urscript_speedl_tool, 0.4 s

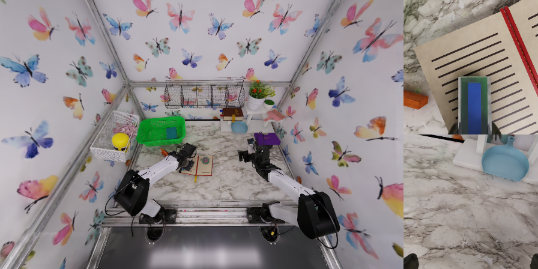R 294 740 480, -16 50 85, 97 -6 22, 95. L -97 796 411, 4 91 40, 86 18 -48, 24. Camera 888, 0 77 64, 100 0 0

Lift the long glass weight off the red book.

speedl(in_tool([0.044, -0.232, -0.014, 0.41, -0.53, -0.60]), a=5) # right
rq_move(26) # right
speedl(in_tool([-0.120, -0.178, -0.027, 0.19, 0.03, -0.96]), a=5) # left
rq_move(255) # left
